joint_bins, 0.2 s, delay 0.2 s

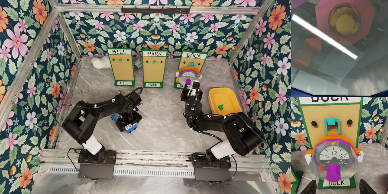R joints 33 84 23 53 41 7, 366 -203 182, 98 -15 -11, -15 -99 -3, 60. L joints -38 90 49 -51 10 -75, 172 138 43, -14 -10 -98, 61 -79 -1, 91. Camera -187 37 990, 51 2 -86, 3 -100 0

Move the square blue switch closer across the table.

114 120 143 77 117 153 143 128 128 129 128 128 128 254
